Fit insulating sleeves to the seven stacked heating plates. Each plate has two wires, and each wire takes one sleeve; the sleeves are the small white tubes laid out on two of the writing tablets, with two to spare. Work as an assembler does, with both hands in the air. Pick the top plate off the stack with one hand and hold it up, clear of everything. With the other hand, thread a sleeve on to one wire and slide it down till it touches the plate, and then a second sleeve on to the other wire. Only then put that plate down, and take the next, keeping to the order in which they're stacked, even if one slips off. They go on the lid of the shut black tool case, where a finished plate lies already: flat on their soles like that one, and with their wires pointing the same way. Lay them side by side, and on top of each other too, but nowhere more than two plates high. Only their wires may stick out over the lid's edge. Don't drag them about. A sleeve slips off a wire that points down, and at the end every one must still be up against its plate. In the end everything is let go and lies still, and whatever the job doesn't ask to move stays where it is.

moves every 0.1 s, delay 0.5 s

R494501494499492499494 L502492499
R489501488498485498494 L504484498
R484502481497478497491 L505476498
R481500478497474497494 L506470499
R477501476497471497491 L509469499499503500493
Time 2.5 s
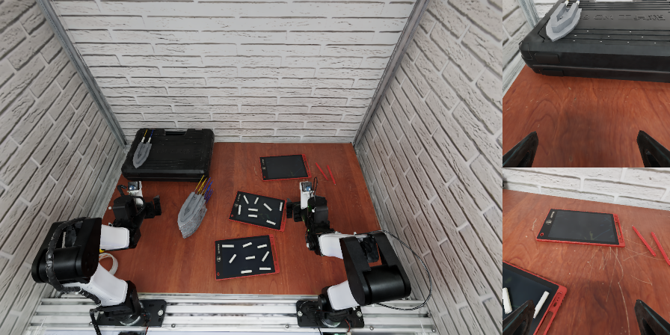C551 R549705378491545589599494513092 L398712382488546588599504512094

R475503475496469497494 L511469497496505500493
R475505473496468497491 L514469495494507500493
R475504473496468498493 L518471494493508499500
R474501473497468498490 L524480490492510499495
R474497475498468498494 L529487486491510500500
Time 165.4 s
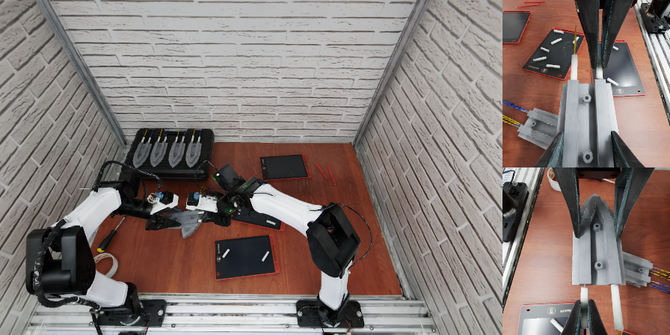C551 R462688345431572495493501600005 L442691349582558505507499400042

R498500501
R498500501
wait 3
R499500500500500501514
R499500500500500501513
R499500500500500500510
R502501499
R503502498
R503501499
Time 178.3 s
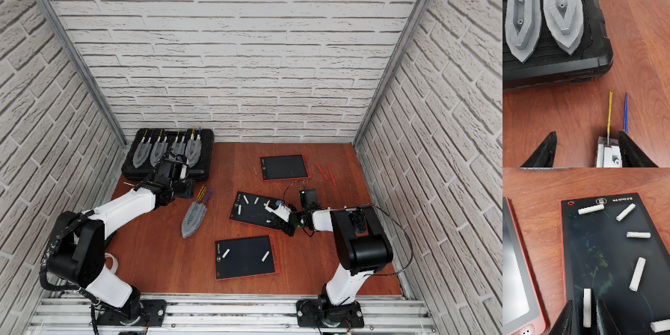C551 R521721361429565527537501593020 L440699388509574567599503484057

L510497483513503495500
L510494489512503495500
L509491495512501495500
L508488499513500494500
L508489498512500495500
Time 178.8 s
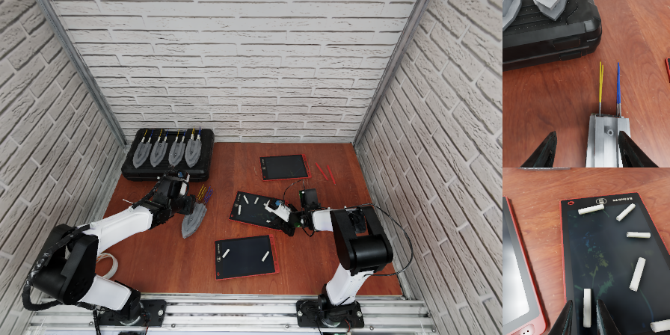C551 R521721361429565527537501593020 L441707375513574566598502479057

L506488500512499495500
L506486504512499495500
L505485506512498495500
L505484507511498495500
L505484507511498495500
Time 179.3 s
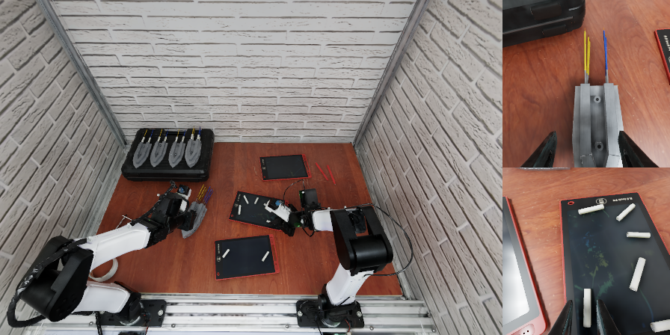C551 R521721361429565527537501593020 L442713364517574566596502472057

L505485507511498495500
L505486506510498495500
L504485508510497495500
L504482511510497495500
L504481512511497495500
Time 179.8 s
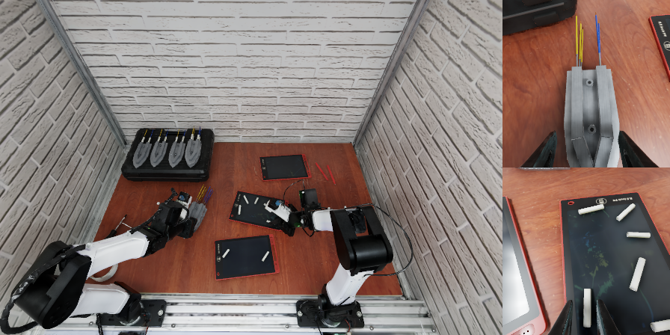C551 R521721361429565527537501593020 L443715361518573566595503470057

L504482513510497495500
L504482513510497495500
L504482513510497495500
L503484511509498495500
L503487509507498496500
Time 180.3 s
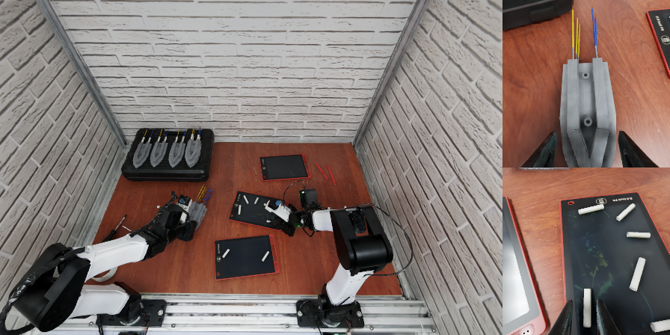C551 R521721361429565527537501593020 L443716359519572566595503470057

L502491507505499497500
L502494505503499498500
L501497502
hold
hold
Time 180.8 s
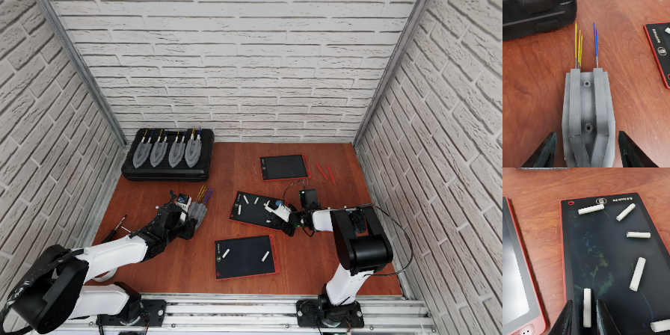C551 R521721361429565527537501593020 L444713361520568571596502472057

hold
hold
R501502501 L502504504
R502505501 L503506508
R502504501 L503506508
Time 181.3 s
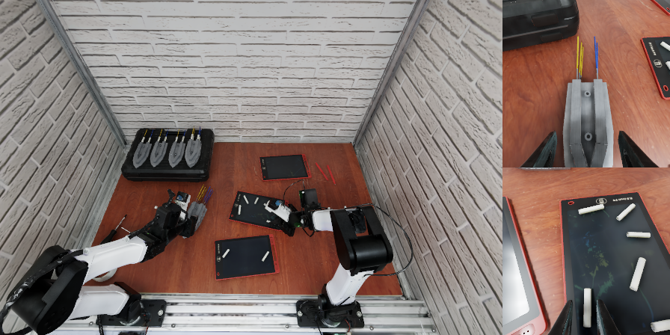C551 R521721361429565527537501593020 L444712362520565573596501473057

R501503502 L503507509
R500502502 L504504510
R500502503 L504505510
R500502503 L504505509
R500501504 L504505508
R500501504 L503507506
R500502504 L502508504
R499501503 L501506503
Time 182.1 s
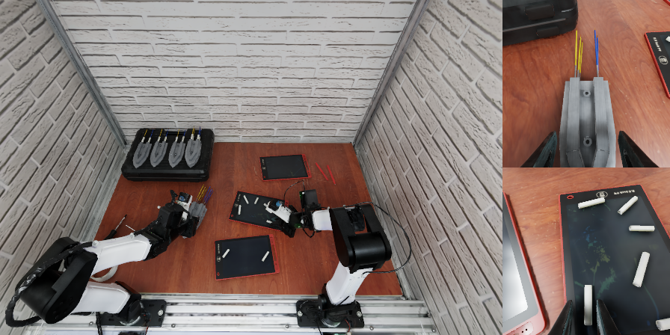C551 R521723360430566526537503593020 L445715364520566572596501473057

R499500503 L500505501
L500504501
L500505500
L499506499
L499506499
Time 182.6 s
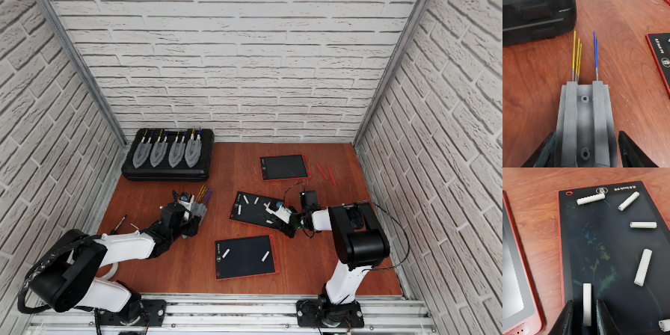C551 R522724361430566527537502593020 L446717365520565573596500473057

L499506499
L499504499
L500502500
hold
hold
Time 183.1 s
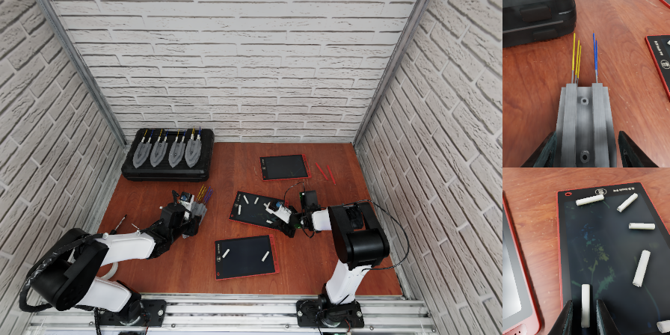C551 R521724361429566527537502593020 L446717366520565573596500473057

hold
R500501499500500500493 L500499500500500500488
R500503499499500500493 L500499500500499500488
R500502499499500500482 L500499500500499500460
R500502500499500500486 L500499500500499500460
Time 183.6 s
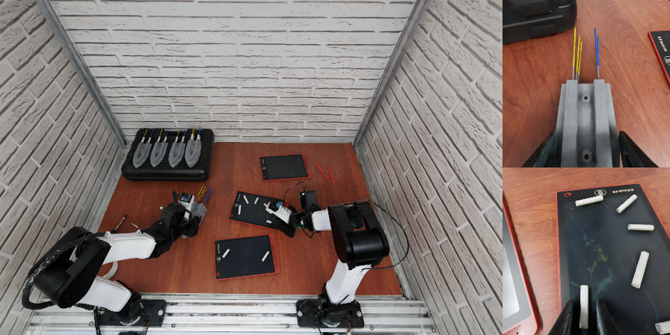C551 R521724361429565527537501593020 L446718365520566573596501473057

R501502500 L500499500500500500460
R501502500 L501499500500500500460
R501503500 L501500500500500500460
R501494500499499499496 L501489500
R501487500 L500479500
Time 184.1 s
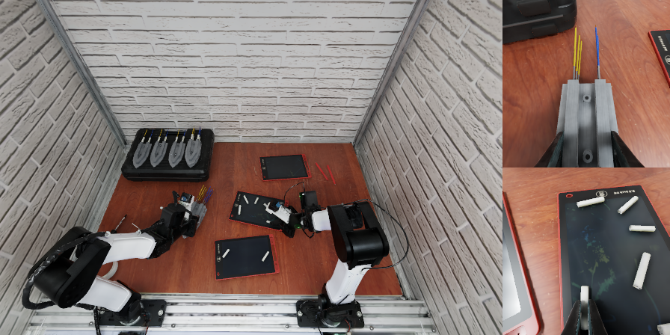C551 R521724361429565527536501593005 L446718365520566573596501473042

R501479499499497498496 L500473500501507499490
R499471500500496498496 L502469501502514498490
R496461501502494498496 L504469501504521497490
R492456501503492499496 L506470499504526498490
R486455496502490499496 L509470495504530497490
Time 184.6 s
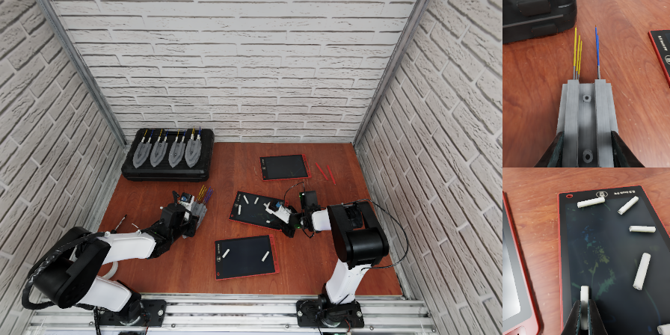C551 R521724361429565526536502593005 L445718365519567572596501473042

R483456492501489498496 L511469493505532497490
R477457487500487498496 L512468491506533496490
R475457485500487498496 L513469489506534496490
R473458485500488498496 L512470486506534496490
R472458484500488498496 L512470485506534496490
